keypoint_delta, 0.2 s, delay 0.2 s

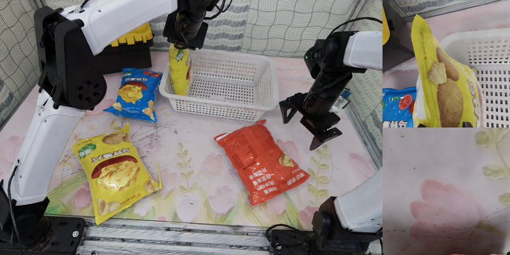R 296 468 372, 0 100 -1, 44 -1 -90, 93. L -20 348 603, -14 74 66, 96 27 -10, 30. Camera 556, 2 77 63, 100 -2 0

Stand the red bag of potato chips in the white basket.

R500500500498500504502500496 L500496498497499501506502501
